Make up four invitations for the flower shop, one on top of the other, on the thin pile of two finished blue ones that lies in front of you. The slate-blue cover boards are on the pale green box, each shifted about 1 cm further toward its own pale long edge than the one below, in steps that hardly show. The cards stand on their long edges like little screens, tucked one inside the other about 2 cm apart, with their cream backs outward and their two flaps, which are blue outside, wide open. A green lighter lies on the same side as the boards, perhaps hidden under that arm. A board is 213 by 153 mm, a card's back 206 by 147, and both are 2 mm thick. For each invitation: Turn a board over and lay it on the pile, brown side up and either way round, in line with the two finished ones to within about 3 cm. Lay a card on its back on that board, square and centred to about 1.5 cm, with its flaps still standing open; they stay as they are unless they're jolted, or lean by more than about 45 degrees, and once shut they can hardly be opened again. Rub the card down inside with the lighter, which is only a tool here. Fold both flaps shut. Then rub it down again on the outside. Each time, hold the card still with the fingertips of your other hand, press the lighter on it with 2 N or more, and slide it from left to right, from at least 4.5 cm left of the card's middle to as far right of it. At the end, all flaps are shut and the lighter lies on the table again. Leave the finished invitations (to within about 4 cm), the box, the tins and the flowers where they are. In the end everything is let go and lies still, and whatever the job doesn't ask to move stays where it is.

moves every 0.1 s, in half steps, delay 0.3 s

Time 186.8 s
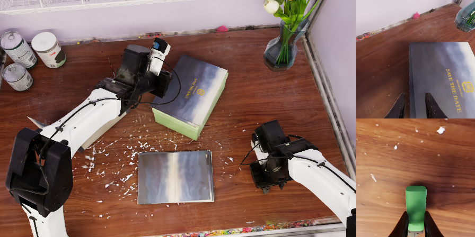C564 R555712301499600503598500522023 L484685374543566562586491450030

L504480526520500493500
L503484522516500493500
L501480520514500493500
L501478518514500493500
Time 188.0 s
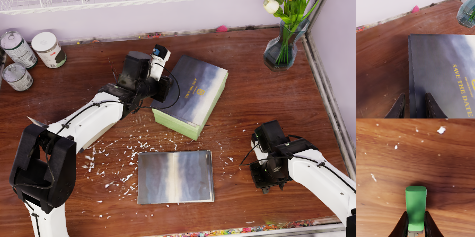C564 R555712301499600502597500522023 L484691374544566561586488450030

L495498510506500500500
L495498510506500500500
L495496510506500500500
L495496510506500500500
L495498510506500500500
L495498510506500500500
L496498508
L496498506
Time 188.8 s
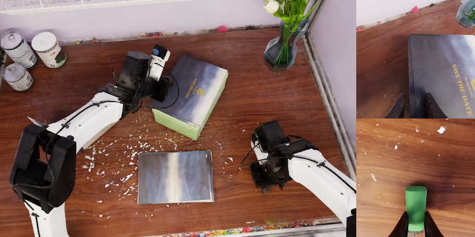C564 R555712301499600503597500522023 L484691374545565561585488450030

L498498504
L498498502
hold
R500502502500500500522 L510498495500502500500
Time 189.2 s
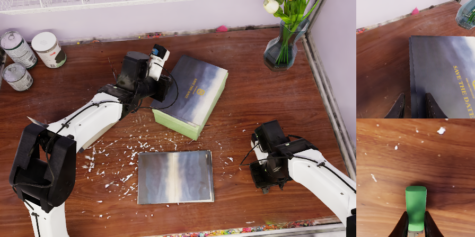C564 R555712301499600503597500522023 L484691374546564562585488449030

R500504500500500500522 L523496487500502498500
R500504500500500500519 L533496482498504496500
R500504500 L539496478498504496500
R500482498 L546496475498504496500
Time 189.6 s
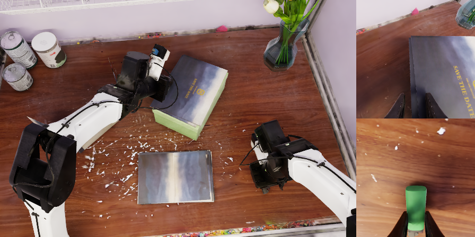C564 R555712302499600503597500522034 L484691374546564562585489449030

R502462494 L546496473496504496500
R504432494500500502500 L542496474496504496500
R504408498500502504500 L537494476496502496500
R506406498 L533494478496502496500
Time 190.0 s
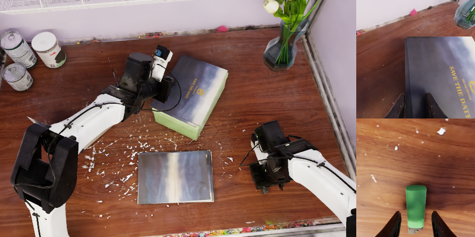C564 R555712301499600503597500522043 L487691374546563562585490448030

R502420504497508514500 L537496476494502496500
R497436510497514524500 L544494471494504496500
R488454525500518536500 L548494469494504496500
R478466539503520542500 L554494465494506494500
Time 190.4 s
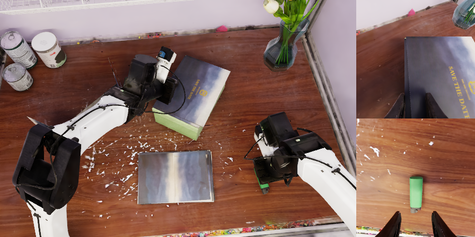C564 R554700303497600507597501523043 L488691373545563563585490449030

R469474550507520549500 L552494465494508494500
R462478562511520551500 L538494474494504496500
R458480572513522553500 L523488485496502494500
R457480576513524553500 L519482491498500494500
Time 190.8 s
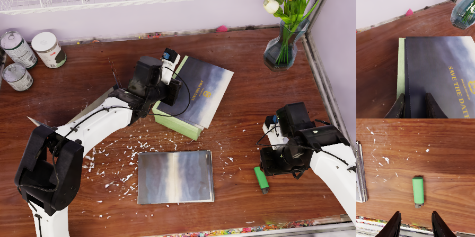C564 R554694306484598508598515513043 L492691371545563563585490448031

R459478578515524553500 L516462495502500492500
R459478580515526555500 L516444501504498492500
R461480576513524553500 L508414498504500492500
R464484570511524553500 L500388496504500492500
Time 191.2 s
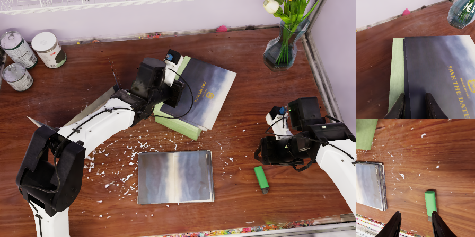C564 R550693314464592515593536504043 L493691370546563562585490448031

R471488554507518543500 L500382498508500492500
R475488551508516541500 L487362489508502494500
R475486553510516539500 L471348484508504496500
R477488553510516539500 L463346482508506498500
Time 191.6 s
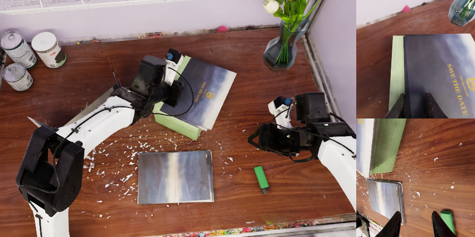C564 R546691323447581526583556496043 L493690369545566560585490448031

R479488553508516537500 L454352473506510500500
R481484555510516539500 L448370461502512504500
R481484555510518539500 L443384453498514506500
R486486541508512531500 L462404460500512504500
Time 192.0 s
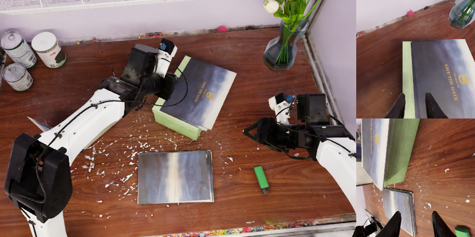C564 R542691329438571533573568492043 L487679369542568559585492449031

R487482543508512529500 L461410456500514504500
R487480547510512529500 L455414451500516506500
R485484549510514533500 L441410446498516508500
R485488547510514533500 L429412446497516510500
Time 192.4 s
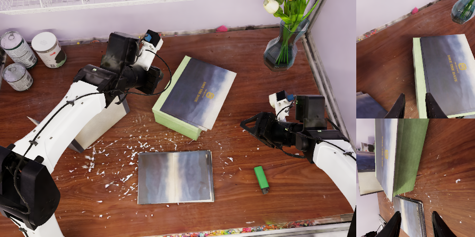C564 R540690334431561540562577488043 L477671365539574555585494447031

R485484547510512533500 L427420444497516510500
R485478547512512531500 L430436438495518512500
R490476539511508525500 L457444447498516506500
R490478535511508523500 L457452449500516506500
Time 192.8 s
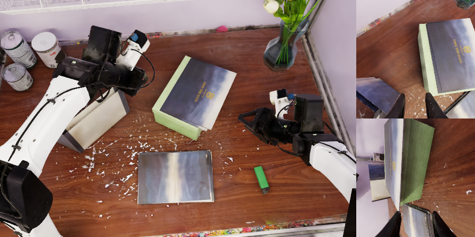C564 R538690339428552546551585486043 L466668361535581548583497444031

R486480535511508525500 L455456449500516508500
R484484535510508527500 L443460445497518510500
R486486527509506521500 L455460453500514506500
R488480529511506521500 L457468451498514506500
